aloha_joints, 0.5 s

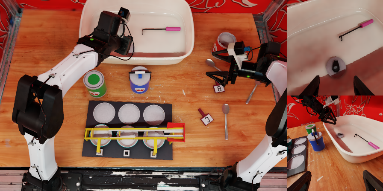R joints -15 113 76 -42 -76 -73, 407 -248 144, 31 92 -23, 93 -34 -10, 86. L joints -23 120 94 -19 0 1, 520 78 120, 65 -28 -70, -41 -91 -1, 52. Camera -12 18 860, 38 -3 -93, 1 -100 3
[-0.401, 2.094, 1.634, -0.325, 0.000, 0.021, 0.60, -0.268, 1.976, 1.332, -0.738, -1.332, -1.271, 0.98]

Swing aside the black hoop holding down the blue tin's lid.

[-0.400, 2.094, 1.634, -0.325, 0.000, 0.021, 0.59, -0.147, 1.924, 1.109, -0.385, -1.393, -1.151, 1.00]
